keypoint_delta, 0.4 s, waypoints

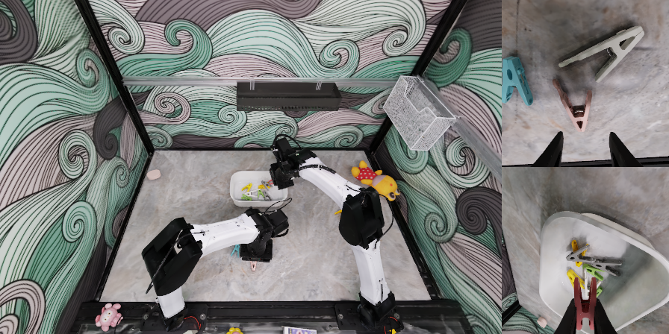R 104 757 575, -22 91 35, 31 41 -86, 16. L 25 819 286, 1 100 -2, 100 -1 -8, 44. Camera 872, 1 76 65, 100 -1 0

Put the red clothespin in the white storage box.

R488506511502503491492491518 L494500494501502511492499497
